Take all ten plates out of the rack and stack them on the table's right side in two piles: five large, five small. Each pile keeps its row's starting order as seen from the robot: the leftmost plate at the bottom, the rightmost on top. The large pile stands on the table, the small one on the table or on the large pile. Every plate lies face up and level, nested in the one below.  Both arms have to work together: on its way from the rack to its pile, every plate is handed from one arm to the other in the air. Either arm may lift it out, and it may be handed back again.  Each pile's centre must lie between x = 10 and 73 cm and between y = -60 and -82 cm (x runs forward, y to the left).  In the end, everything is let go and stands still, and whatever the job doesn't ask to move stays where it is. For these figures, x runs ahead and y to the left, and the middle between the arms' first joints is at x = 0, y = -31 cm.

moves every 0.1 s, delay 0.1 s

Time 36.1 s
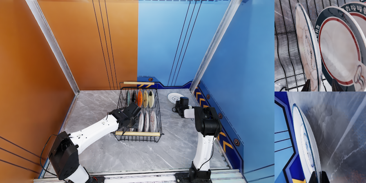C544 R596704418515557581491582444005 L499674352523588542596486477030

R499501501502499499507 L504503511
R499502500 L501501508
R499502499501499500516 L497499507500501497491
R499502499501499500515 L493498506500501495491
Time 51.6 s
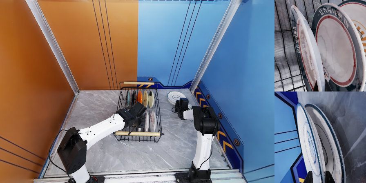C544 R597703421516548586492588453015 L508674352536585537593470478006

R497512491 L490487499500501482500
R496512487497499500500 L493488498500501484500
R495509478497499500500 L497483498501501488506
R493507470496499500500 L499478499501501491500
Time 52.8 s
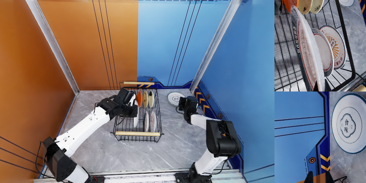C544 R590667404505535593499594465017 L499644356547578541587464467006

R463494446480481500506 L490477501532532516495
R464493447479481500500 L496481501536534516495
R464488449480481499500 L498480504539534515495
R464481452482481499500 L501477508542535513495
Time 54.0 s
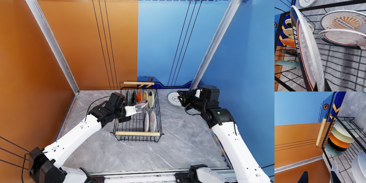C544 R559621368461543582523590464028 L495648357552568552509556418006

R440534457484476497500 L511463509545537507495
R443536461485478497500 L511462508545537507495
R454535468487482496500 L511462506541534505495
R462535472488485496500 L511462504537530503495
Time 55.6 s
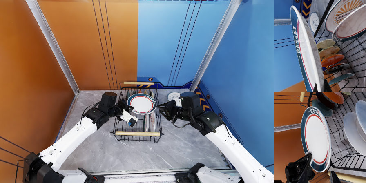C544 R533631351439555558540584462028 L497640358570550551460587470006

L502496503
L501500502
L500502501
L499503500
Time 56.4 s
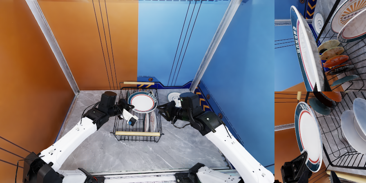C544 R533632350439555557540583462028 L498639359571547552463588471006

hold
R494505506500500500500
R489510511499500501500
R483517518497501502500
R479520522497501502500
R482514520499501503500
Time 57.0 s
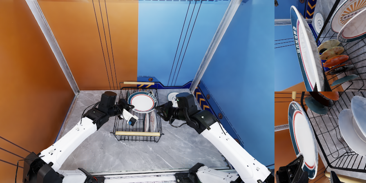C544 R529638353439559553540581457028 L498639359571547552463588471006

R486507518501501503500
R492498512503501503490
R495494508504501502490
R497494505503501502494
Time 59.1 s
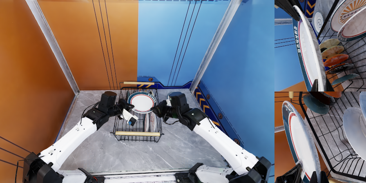C544 R525642357438558553538581456003 L497638359571547553463589472029

R499494501 L489499492
R508495504502505501497 L481493485497500501500
R516497507502510501497 L474489480496499500500
R539502515501522500497 L482496481489493496500
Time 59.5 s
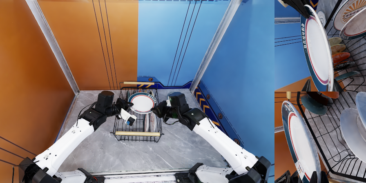C544 R526642357440559554539581455003 L493633357571544556465590473030

R560505522501534499497 L492507483481487494500
R577503529502544500497 L504525489470479491500
R583500532504549500497 L510536495463473489500
R582502534505548500497 L511538498460468488500
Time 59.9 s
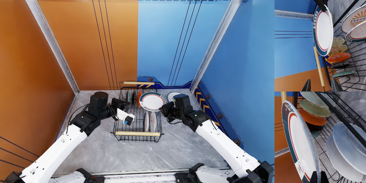C544 R546649365466564569525577441003 L494628351570542558482589458030

R579504537506546500497 L510539502459464487500
R572509542507541501497 L509539505458462488500
R566514547508536501497 L508540505458462488500
R556521551508528501497 L507539504459461488500
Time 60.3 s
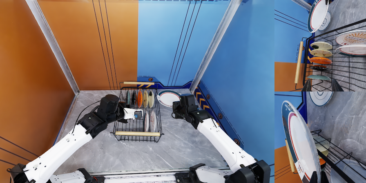C544 R569656375499567574503574433003 L500630350562549562515569430030

R549523553509522501497 L506540502459461488500
R540525558511515501497 L507540500460462489500
R534527561513509502497 L507540499460462489500
R531529563513505502497 L506541498460462490500
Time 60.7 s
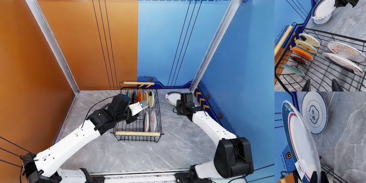C544 R583672389513569571492572431003 L506633350554558561551536421030

R528529564513502501497 L506541497460463491500
R523523563514500501497 L507547495460463491500
R519514565515499501497 L508553493460464491500
R516497562517499501497 L512570491461465492500
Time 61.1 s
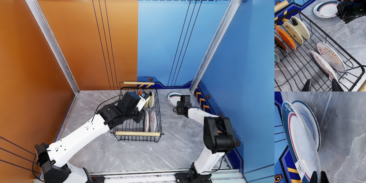C544 R592694402515573567490569428003 L512637350549568555577496437030

R514488558518499501497 L516582490462466493500
R510481546517499501497 L514579491468473496500
R508480536515499500497 L510573491474479499500
R504478526513499500497 L503555494483486502500
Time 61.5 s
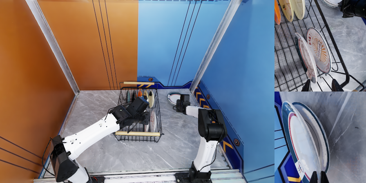C544 R595699412514569571490572432003 L518652348544577546589470465030

R503476522512500501497 L499540495489492504500
R502474520512500501497 L496534496493497507500
R502474519511500501497 L494534496494499509500
R502475519511500501497 L493535495494500511500
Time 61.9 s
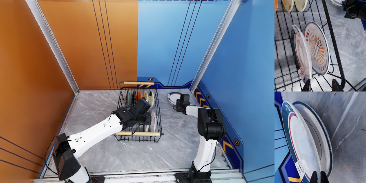C544 R595699413514568572491573432003 L519653348546576546589463473030

R503476518511500501497 L492536495494501511500
R503478516510501500497 L492533495495501511500
R502484512507501500497 L492525495496501509500
R500491506504501500497 L494512496498501506500
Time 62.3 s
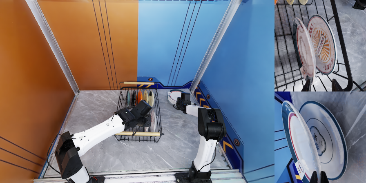C544 R596694417513562577490578438003 L519662347541581542591467475030

R500496503 L496503499500501503500
L497500500
R499502499 L498499501
R499502499 L498499501
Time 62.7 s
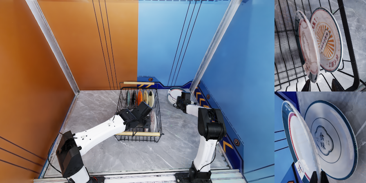C544 R596693418514561578490579440003 L518663347539583541592469474030

R500502499 L499499501
R501502499 L499498501
R501502498
R500502499
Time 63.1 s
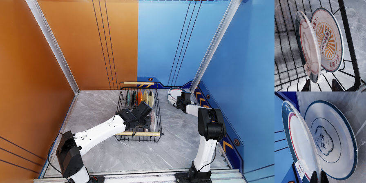C544 R596693418514561578490579440003 L518663347539583541592470474030

R501502499
R501502498
R501501499
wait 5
R500507498499499501497 L503506503
R499512497498500501497 L506513507500499499500
R498520496497499501497 L511522512
R497526496496499501497 L516528516
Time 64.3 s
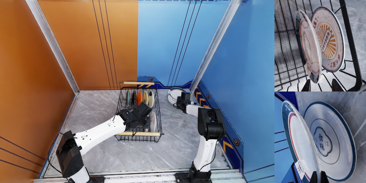C544 R596695418514562577489578439003 L518664347539583541592470474030

R499526497497499501497 L518529516
R499523499 L515525515
R499516500 L511514512
R498510501 L508506509502500497500
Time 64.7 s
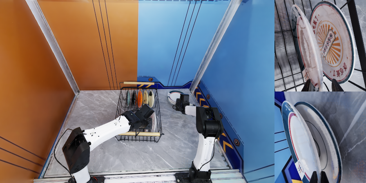C544 R596702418514565575489576436003 L521672350538583540592471474030

R498505501502499501508 L503503507501500495491
R498505500 L499503506500500494491
R498505499501499501514 L494499505500500490479
R498505498500499501509 L493491505500500486484
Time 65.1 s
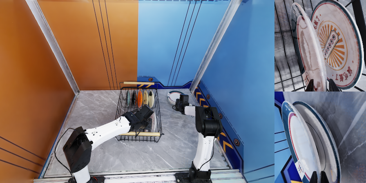C544 R596702419514563576489577438008 L520675350539583540592469475012

R497507497 L494485504501500484493
R497510494497499501500 L495485505501500485500
R497508490497499501500 L499480504501500488500
R496506487497499501500 L501474504502500491500
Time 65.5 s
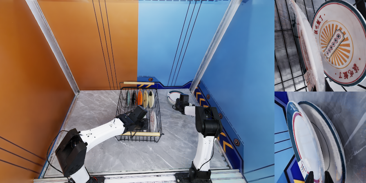C544 R596701420514562577489579439013 L517675350547579540588460476006

R494501479497499501500 L502459504502500493505
R493491475 L501443504502500493500
R490475470500497501500 L499427506503500494500
R488467466499496501500 L496416508505500493500
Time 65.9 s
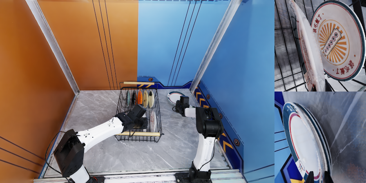C544 R596701413514563576489578438013 L516669350547580537588460476006

R480454463499491501500 L482414512511505496490
R473450459497487501500 L468417513516511500494
R467452453494483501506 L463431513523519506495
R465456449492481500506 L466442512528525509495
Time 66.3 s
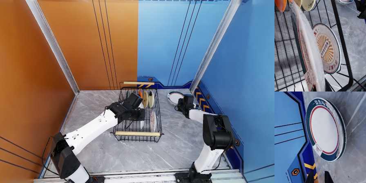C544 R591679406508555583492584446014 L507650354546578542588465469006

R464463447490480500506 L481458508533531512495
R464468445488479499500 L493467506536535514495
R464470444487479499500 L501472506539537514495
R464467445488479499500 L503475508541537514495
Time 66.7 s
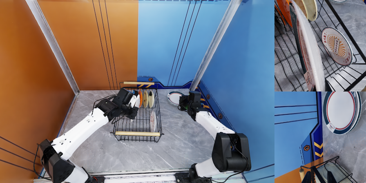C544 R583659394495553585501585447020 L500646354545577546578492438006

R464459448490479499506 L505472513543537512495
R464455448491479499506 L506467516545536511495
R463458447491478499506 L507462518546536510495
R461464446490478499500 L508460517547537509495
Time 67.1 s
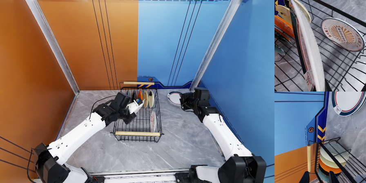C544 R575639383482551584511586450026 L498649354546574549549525416006

R456476445489477499500 L509460517547537509495
R451484445489476499500 L509460516546538509495
R444498446490474498500 L510459514546538509495
R440506447491473498500 L511459513546539508495
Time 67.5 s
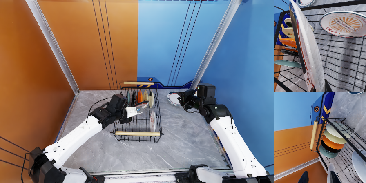C544 R561626370465551578521586454028 L496650356551568552511556418006

R438514450493474498500 L511458511546539508495
R440519454494475498500 L511458510546539507495
R449523461494479498500 L512457509542535505495
R459524468495482498500 L513458507538532503495
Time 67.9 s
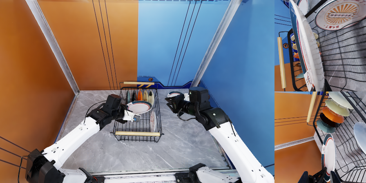C544 R541627357446552566533586460028 L494650358558563552473575439006

R472519478496487498500 L514458506532525499495
R481514483497491498500 L514460505526520496495
R491510487497494498500 L513462504520514493495
R496510490497496498500 L512462504516510491495
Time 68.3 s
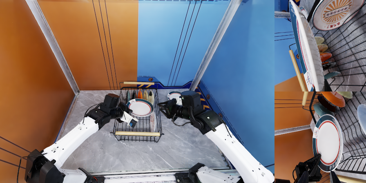C544 R533629353439552560537585464028 L495649358562560550457580458006

R500511491496497498500 L511463504513507490495
R500511491496497498500 L511464504512506489495
R500512491496497498500 L511464504511505489495
R500512491496497498500 L511464504510505488495
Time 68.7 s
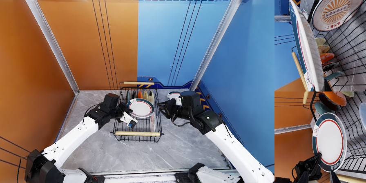C544 R533629353439552560537586464028 L495648358564559550455581462006

R500511492496498498500 L510466504510504489495
R500508493497498498500 L509470504509503491495
R500507495497499498500 L507478504507502493495
R500506496 L505485505504501496495
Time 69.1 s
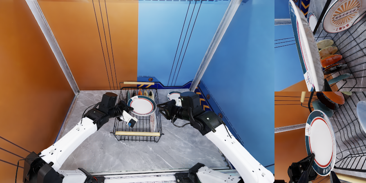C544 R533630351439553558538585463028 L497642358569551551460586469006

R500504497 L503491504502500497495
R500502499 L501495504
L500496503
L500497503
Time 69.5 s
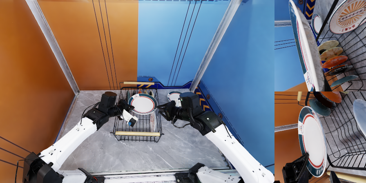C544 R533632350439555557540583461028 L498640359571548551462588471006

L500499502
hold
L499503501
L499503501
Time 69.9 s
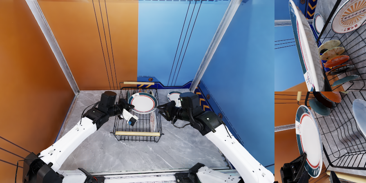C544 R533632350439555557540583461028 L498639359571547552463588471006

L499503501
L500503501
L500503500
L500503500
L500503500
L500503500
L500503500
R495504504499500501500 L500503500
R489509508497500501500 L500502500
R483515512495500502500
R480518516494501503500
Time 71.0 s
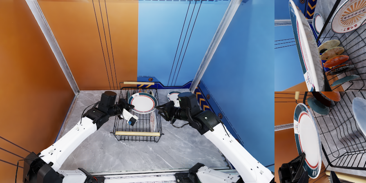C544 R530635351439558554541582459028 L498639359571547552462588471006

R483514515495501504500
R487509512497502504500
R493503507499502503491
R496500504500502503491
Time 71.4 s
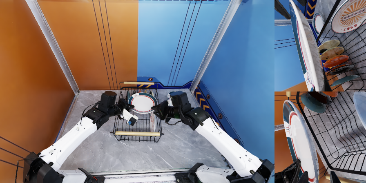C544 R526639354438560551540580455025 L498639359571547552462588471006

R499500503500501502494
R499500503
R500501503
R500501503
R500501503500502501490
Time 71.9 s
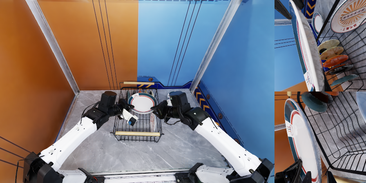C544 R525639355438559551539580455019 L498639359571548552462588470006

R500501502499501501490
R500502501499501501495
hold
hold
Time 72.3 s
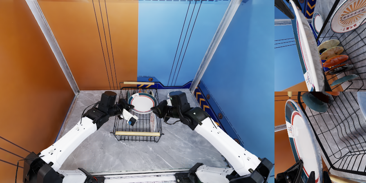C544 R525639355438559552538580454009 L498639359571548552462588470006

hold
R501499500500500500491
R501499500500500500491
hold
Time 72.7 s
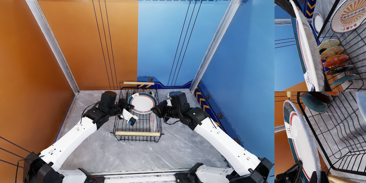C544 R525639355438559552538580454004 L498639359570548552462588471006

hold
hold
L500500499500500500525
L499500499500500500525
R500498499 L494498495500500500518
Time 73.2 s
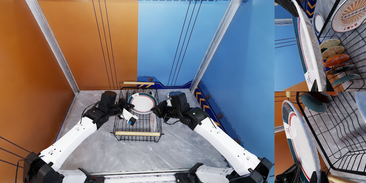C544 R525640355438560551538579452004 L498637360571546553463589472029

R499495501503499500497 L487501490
R508497505503504500497 L479495482497499501500
R516499508503509499497 L472490476496498500500
R540505516502522498497 L480494475489492496500
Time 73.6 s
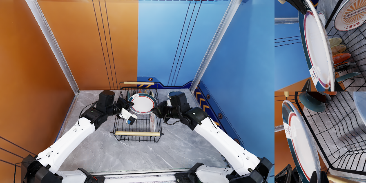C544 R526641355439560551538579452004 L494634358570545555465589472030

R561508524502534497497 L493504478482486492500
R577507530503544498497 L507520484472479489500
R584502534506549498497 L515533490465472488500
R582502537507549498497 L516537494462467487500
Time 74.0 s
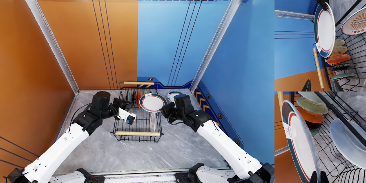C544 R546649362465566566525575438004 L497628352570541558484589457030

R580502541509547498497 L514538499460463486500
R573506546510542499497 L512536502461461486500
R567512549509537499497 L511532502462460485500
R558519553509529499497 L511530501463460485500
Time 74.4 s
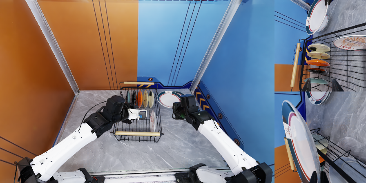C544 R569656373498567574503574433004 L506633351561550562517568429030

R551521555510523499497 L510531500463460486500
R542524559511515500497 L510532499463460487500
R536525562512510500497 L509533497463461487500
R532525565512506500497 L509534495463461488500
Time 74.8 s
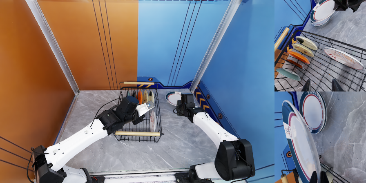C544 R583672388512569571492572431004 L515636351553558562553534423030

R527525566513503500497 L508535494463462488500
R523518566513500500497 L510542493464463489500
R521508568515500500497 L512550491464463490500
R518494563517499500497 L516565489466465492500
